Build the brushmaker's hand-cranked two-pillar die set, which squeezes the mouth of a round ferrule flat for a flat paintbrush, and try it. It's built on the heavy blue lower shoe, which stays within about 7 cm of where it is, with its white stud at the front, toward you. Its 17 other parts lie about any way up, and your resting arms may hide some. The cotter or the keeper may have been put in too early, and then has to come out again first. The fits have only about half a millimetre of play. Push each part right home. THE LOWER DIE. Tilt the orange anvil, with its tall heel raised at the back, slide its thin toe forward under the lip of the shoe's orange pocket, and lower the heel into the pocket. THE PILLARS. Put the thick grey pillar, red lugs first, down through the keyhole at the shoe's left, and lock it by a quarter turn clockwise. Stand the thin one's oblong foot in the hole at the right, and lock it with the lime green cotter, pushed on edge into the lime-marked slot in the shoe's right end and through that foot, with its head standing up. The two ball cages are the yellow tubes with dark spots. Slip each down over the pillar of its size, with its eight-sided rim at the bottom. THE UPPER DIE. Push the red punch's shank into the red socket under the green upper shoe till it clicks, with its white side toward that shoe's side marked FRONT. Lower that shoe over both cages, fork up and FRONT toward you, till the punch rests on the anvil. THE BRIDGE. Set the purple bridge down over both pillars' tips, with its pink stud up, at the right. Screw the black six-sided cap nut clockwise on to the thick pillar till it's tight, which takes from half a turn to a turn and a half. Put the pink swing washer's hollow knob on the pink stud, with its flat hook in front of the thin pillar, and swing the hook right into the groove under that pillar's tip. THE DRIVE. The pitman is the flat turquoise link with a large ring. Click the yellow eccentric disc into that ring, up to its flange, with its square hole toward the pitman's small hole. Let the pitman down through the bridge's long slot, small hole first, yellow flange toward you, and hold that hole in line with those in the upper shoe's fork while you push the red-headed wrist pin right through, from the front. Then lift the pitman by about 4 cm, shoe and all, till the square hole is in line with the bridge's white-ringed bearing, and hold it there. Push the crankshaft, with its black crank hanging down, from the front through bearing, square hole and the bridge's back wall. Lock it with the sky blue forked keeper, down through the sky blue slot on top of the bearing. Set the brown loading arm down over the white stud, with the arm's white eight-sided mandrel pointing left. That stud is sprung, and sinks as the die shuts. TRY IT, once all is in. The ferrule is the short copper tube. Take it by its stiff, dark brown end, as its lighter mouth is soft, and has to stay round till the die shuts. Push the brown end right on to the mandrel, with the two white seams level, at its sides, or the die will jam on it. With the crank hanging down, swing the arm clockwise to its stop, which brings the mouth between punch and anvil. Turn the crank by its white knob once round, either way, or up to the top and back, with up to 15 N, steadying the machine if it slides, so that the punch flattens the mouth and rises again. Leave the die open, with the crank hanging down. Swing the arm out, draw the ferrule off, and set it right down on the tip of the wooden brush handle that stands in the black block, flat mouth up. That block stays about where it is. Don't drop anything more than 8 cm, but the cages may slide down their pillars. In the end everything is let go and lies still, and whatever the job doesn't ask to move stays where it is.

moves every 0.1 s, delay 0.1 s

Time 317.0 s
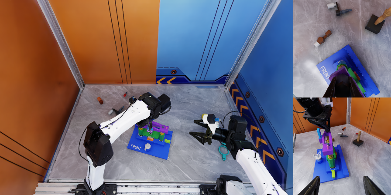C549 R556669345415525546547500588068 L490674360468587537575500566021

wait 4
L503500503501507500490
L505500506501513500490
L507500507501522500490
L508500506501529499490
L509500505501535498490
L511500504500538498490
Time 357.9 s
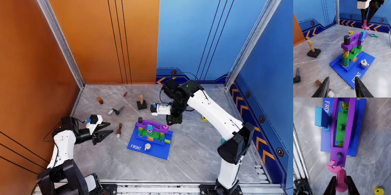C549 R528669350481598501514502599015 L455669344585525546547500412043

R490489496503497507490
R490488497503498507490
R491488497502498506490
R491488496502498506490
R491488496502498506490
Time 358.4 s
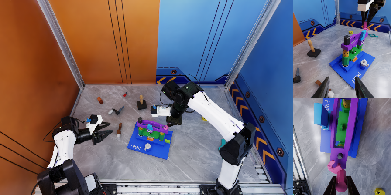C549 R528670350480598501513501599015 L455669344585525546547500412043

R492488497502498506490
R495490498502499505490
R497494500501499503490
R498498501
hold
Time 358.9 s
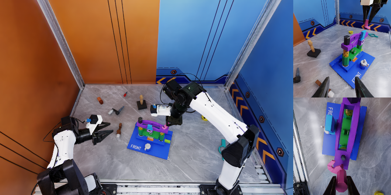C549 R526667348474597502511501599015 L455669344585525546547500412043

hold
hold
hold
hold
R501502501
R501502501
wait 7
R500503501
R500503501502500499490
R501504501
R502506500
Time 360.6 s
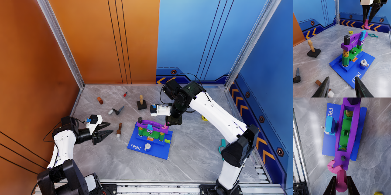C549 R525667349474597502511500599015 L455669344585525546547500412043

R503506498
R503504498
R503502498
R503501497
R504500496
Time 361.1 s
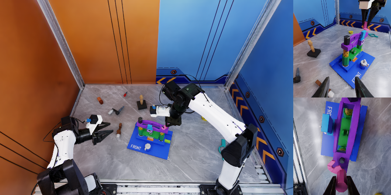C549 R525670349475597502511501599015 L455669344585525546547500412043

R504498496
R504497497
R504496496
R504497496
R503496497
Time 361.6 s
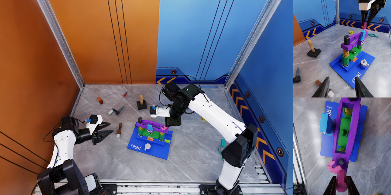C549 R525671349475597503511500599015 L455669344585525546547500412043

R501497498
R500498499
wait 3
R499502500
R499503500500499501490
R499504500
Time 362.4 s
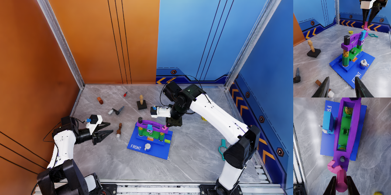C549 R526670348475597504511498599015 L455669344585525546547500412043

R499503500
R499502501
R499502501
R500502500
R500503499
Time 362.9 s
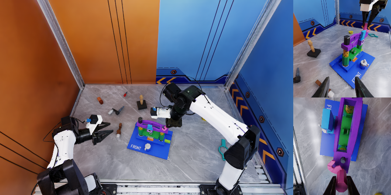C549 R526671348475597504511499599015 L455669344585525546547500412043

R500502499
hold
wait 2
R499503501
R499505501
R499507501
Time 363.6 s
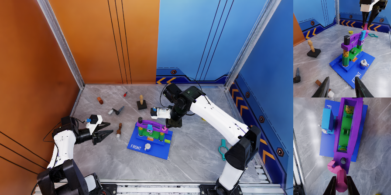C549 R526672348474597504510498599015 L455669344585525546547500412043

R499507501
R499507501
R500506501
R500506500500500500490
R501506500499500499490
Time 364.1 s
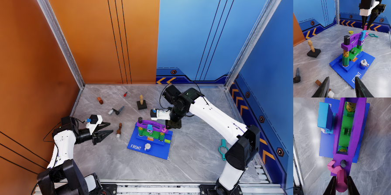C549 R526675348475597504510499599015 L455669344585525546547500412043

R501506500
R501506500
R501506500
R501506500
R501506500
R501506500
R501506500
R501505500
R500504501499508500490
R499502503500517501490
R500502503500522501490
R500502503500523500490
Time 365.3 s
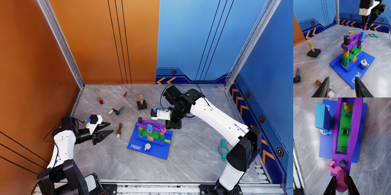C549 R526675348473596506516498599015 L455669344585525546547500412043

R500502503500523499490
R500502502500524499490
R501502502500524499490
R502502501499524499490
R502502501499524500490
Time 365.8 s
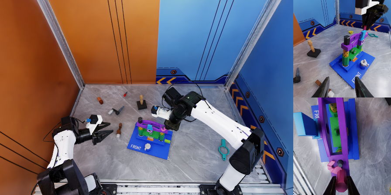C549 R526675348476596512540499592015 L455669344585525546547500412043

R502502501499524500490
R502502501500524499490
R502502501500524499490
R502502500500524499490
R502502500500524500490
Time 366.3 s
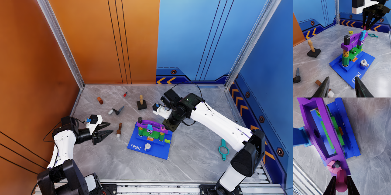C549 R526675348479596517561499579015 L455669344585525546547500412043

R502502500499524500490
R502502500499524500490
R502502500499524500490
R502502500499524500490
R502502500499525500490
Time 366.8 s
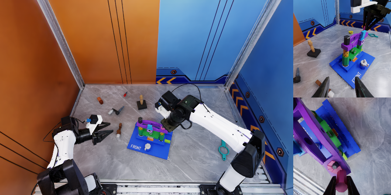C549 R526675348484596522578499562015 L455669344585525546547500412043

R502502500500525500490
R500502501500523500490
R499502501499520500490
R499502501499515500490
R500502503499512500490
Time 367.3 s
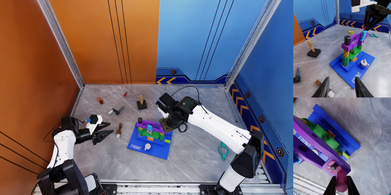C549 R526675347488596525589499546015 L455669344585525546547500412043

R501502503500510500490
R501502504500510500490
R501502504500510500490
R501502504500510500490
R501502503500509500490
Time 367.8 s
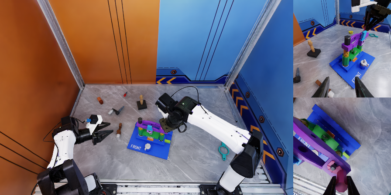C549 R525675347489596525590499544015 L455669344585525546547500412043

R501502503500509500490
R500501502500503500524
R500500500500498500524
R501500499499498499520
R502497498500499500500
R503489496500499500500
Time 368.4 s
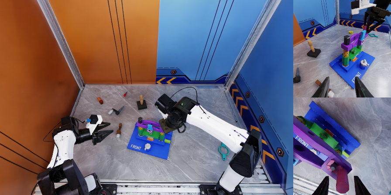C549 R526676347491597523590498543038 L455669344585525546547500412043

R505483494500499500500
R504473493
R500462493501498503500
R490457496503492510500
R483458497504487515500
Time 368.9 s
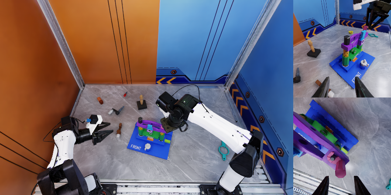C549 R527670345491597523590499543038 L455669344585525546547500412043

R477466499507479522500
R472466503511473528500
R473465505517470532500
R473464507520469533500
R474465506524468532500
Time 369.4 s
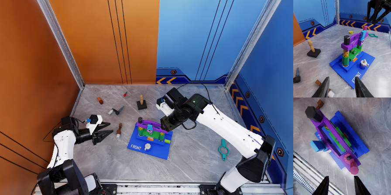C549 R522665344466591521577514562038 L455669344585525546547500412043

R475465506527468532500
R479465504530469531500
R482463502532470530500
R486464500532473527500
R489466499532476524500
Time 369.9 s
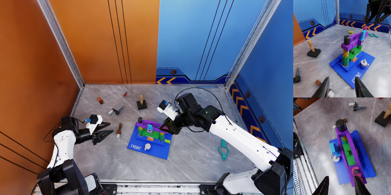C549 R519665344437575522552519584038 L455669344585525546547500412043

R492472498528481521500
R494477497525484518500
R496483498519489513500
R497487499515492510500
R497483500512495508500
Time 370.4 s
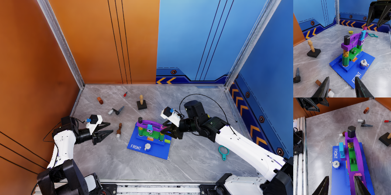C549 R518668342422558522532508595038 L455669344585525546547500412043

R497479501511496508500
R497475502510497508500
R497475502510497507500
R498476502509497506500
R498477501508497506500
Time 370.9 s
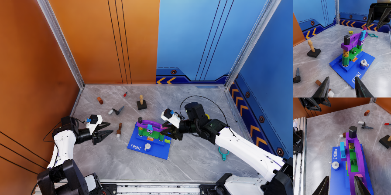C549 R518668341420556522530505595038 L455669344585525546547500412043

R498480501507498505500
R498485501505498504500
R498491501503499502500
R499495502
R499497501
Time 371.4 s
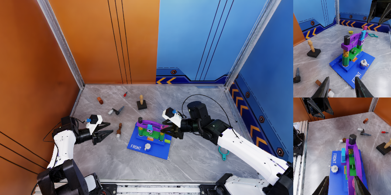C549 R518663341417551523527500596038 L455669344585525546547500412043

R500498501
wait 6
R495502505500501500500
R490503509501502501500
R481508512
R475514514
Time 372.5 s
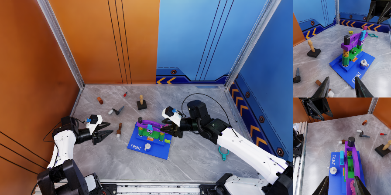C549 R516663343417550525528499596038 L455669344585525546547500412043

R473516510
R475515509
R479511508
R481511507
R484512505499502500500
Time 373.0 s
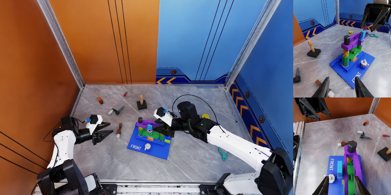C549 R508668346417550524527498596038 L455669344585525546547500412043

R486513503498501499500
R490510502
R493505502
R495502501
R495501501
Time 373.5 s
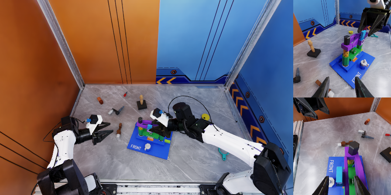C549 R505671347417551524527499596038 L455669344585525546547500412043

R496503500
R496503500
R497503500
R498503501
R499502501
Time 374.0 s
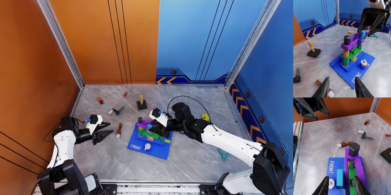C549 R504671347417550524528499596038 L455669344585525546547500412043

hold
hold
hold
R500500499500500500462
R500500499500500500462
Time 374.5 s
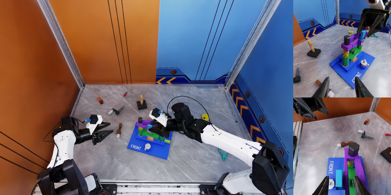C549 R504672347417551525528500596038 L455669344585525546547500412043

R500500499500500500483
R502501501500500500493
R502501501500500500493
R502501501500500500493
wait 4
R501499499
R501496498499500499493
R501493498
R501490499
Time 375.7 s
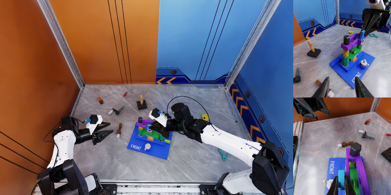C549 R503672347417551524528500596008 L455669344585525546547500412043

R501489500
R501488500
R501487499
R500487499
R501486500
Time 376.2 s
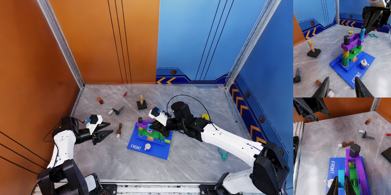C549 R503670347418552523528501596008 L455669344585525546547500412043

R501485500
R501486500
R500485500
R500484500
R500483501502500502493
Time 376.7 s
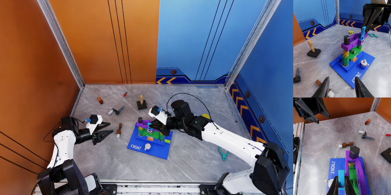C549 R503668347418552523528501596008 L455669344585525546547500412043

R500486501
R501489500
R501490500
R501490500
R501490500
R501490500
R501490500
R501492500
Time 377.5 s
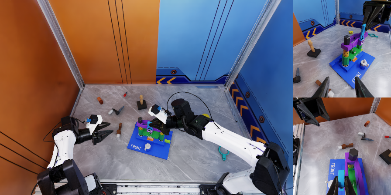C549 R503666347417551523528501596008 L455669344585525546547500412043

R501496499
hold
R500502499
R500502499
hold
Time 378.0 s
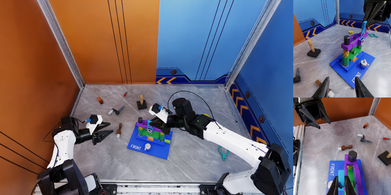C549 R503663347417550524528500596008 L455669344585525546547500412043

hold
hold
R504498504495503501493
R508495509491506502493
R517489520485512505493
R523484527480516507493
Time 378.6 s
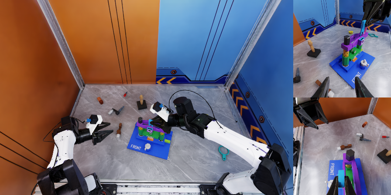C549 R504663348417550525530502595008 L455669344585525546547500412043

R535484536473523509493
R542485541467527511493
R548493541462530512493
R549502539459531512493
R548514531457531512493
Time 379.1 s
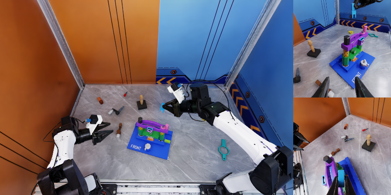C549 R522651367422548540558535574008 L455669344585525546547500412043

R546521527457530512493
R544529521456530512493
R542533518456530512493
R539539512456530511493
R537543508456530511493
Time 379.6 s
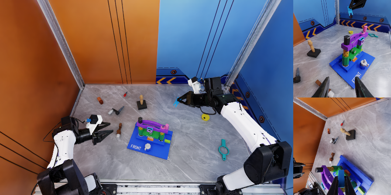C549 R543657378432557545571568521008 L455669344585525546547500412043

R534548502456530510493
R532552498456530509493
R530555493456530508493
R529558489455531506493
R528561483455531505493
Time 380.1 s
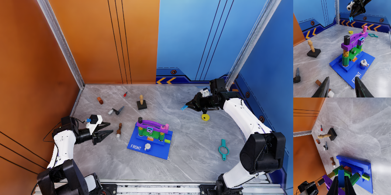C549 R557671380440570538558571460008 L455669344585525546547500412043

R528564479454531504493
R528565474454532503493
R528564471453532502493
R525561468456530501493
R523557468458528500493
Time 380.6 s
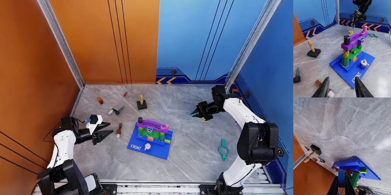C549 R566688376445580524532546417008 L455669344585525546547500412043

R519554469463524500493
R517552471467522499493
R512550474475515499493
R508549478481510499493
R504541482486505499493
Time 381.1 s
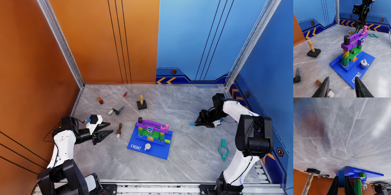C549 R574706369448585508504511401008 L455669344585525546547500412043

R502535483489503499493
R502525486491501498493
R502519486492501498493
R502516487492501498493
R501515486492501499493
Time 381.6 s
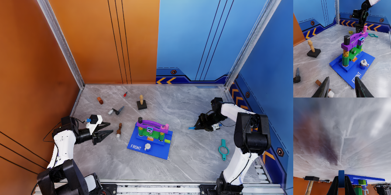C549 R574712368448585505501507400008 L455669344585525546547500412043

R501515486492500499493
R501515485492500499493
R501513486493500499493
R501508489494500499493
R500502494497500500493
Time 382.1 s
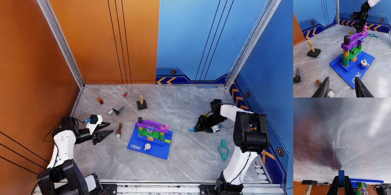C549 R574715365449586502501502400008 L455669344585525546547500412043

R500500497
hold
hold
hold
hold
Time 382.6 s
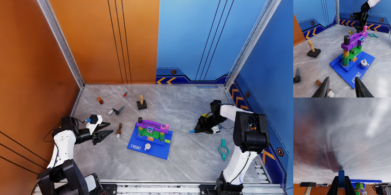C549 R574716364449586500501500400008 L455669344585525546547500412043

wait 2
R499500501
R499501501
R499502502
R498503502
R498503502
R498503502
R498502503
R498502503
R498502503
R499501503
R499501502
hold
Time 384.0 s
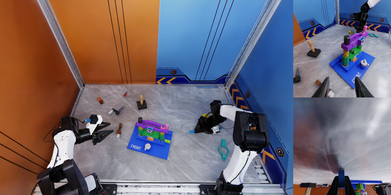C549 R575717364449586499501500400008 L455669344585525546547500412043

hold
hold
hold
hold
R500500500500500500523
R500500500500500500523
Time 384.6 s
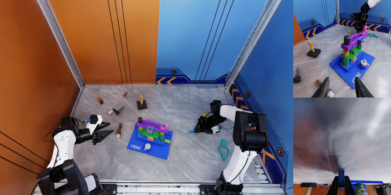C549 R574717365449586500500500400010 L455669344585525546547500412043

R500500499499500500518
R500500497
R504494495498499500500
R507487493497499500500
R512478493497498499500
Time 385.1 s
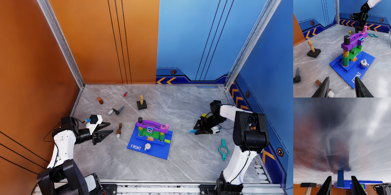C549 R575717364449586499500499400030 L455669344585525546547500412043

R518470496499497498500
R524468504503490493500
R529470509506484488500
R533474520509474481500
R536481526510468475500
